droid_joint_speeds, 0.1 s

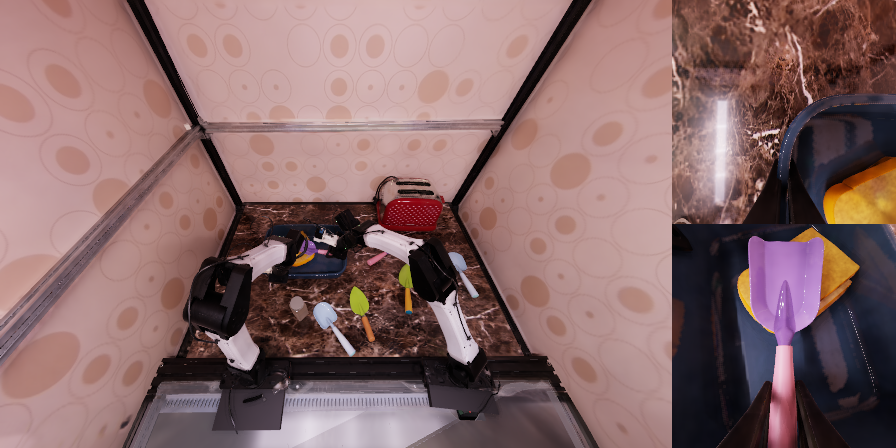R joints 43 135 108 -34 -22 -33, 406 88 59, 11 57 -81, 97 -23 -3, 22. L joints -16 102 62 -51 -27 -108, 308 297 56, 11 43 -89, 99 0 12, 4. Camera -54 64 798, 64 -1 -77, -1 -100 0

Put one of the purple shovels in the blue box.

[0.01, 0.03, -0.05, 0.09, 0.00, 0.00, 1.00, 0.00, 0.00, 0.00, 0.00, 0.00, 0.00, 1.00]
